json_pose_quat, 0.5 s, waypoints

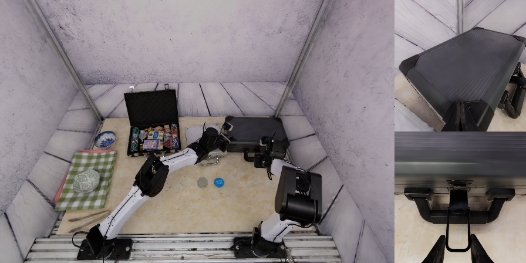R 384 -384 67, 62 -1 -78, -4 -100 -2, 29. L 494 -237 113, 59 -76 -28, -79 -61 -1, 0. Camera -133 -58 884, 65 0 -76, -1 -100 0
{"right": {"position": [0.384, -0.384, 0.067], "rotation": [0.001, -0.943, 0.021, -0.331], "gripper": 0.029}, "left": {"position": [0.494, -0.237, 0.113], "rotation": [0.261, 0.718, -0.355, 0.539], "gripper": 0.000}}

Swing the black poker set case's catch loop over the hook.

{"right": {"position": [0.417, -0.389, 0.103], "rotation": [-0.004, -0.938, 0.019, -0.347], "gripper": 0.027}, "left": {"position": [0.488, -0.230, 0.084], "rotation": [0.245, 0.746, -0.367, 0.498]}}
